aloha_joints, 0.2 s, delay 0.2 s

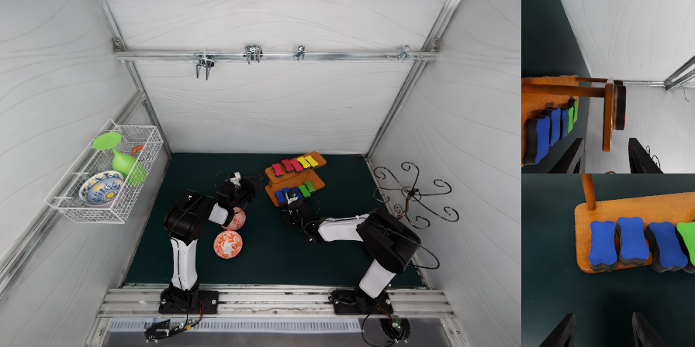R joints 41 98 40 17 18 15, 346 -75 52, 74 23 -63, 30 -96 0, 50. L joints -21 116 47 66 24 -90, 445 59 142, 70 -71 -5, 4 -2 100, 40. Camera -150 53 875, 66 0 -75, 0 -100 0
[-0.362, 2.016, 0.812, 1.149, 0.426, -1.562, 0.44, 0.722, 1.706, 0.693, 0.293, 0.319, 0.265, 0.56]

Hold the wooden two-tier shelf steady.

[-0.361, 2.018, 0.821, 1.170, 0.427, -1.561, 0.44, 0.722, 1.710, 0.694, 0.289, 0.322, 0.267, 0.55]
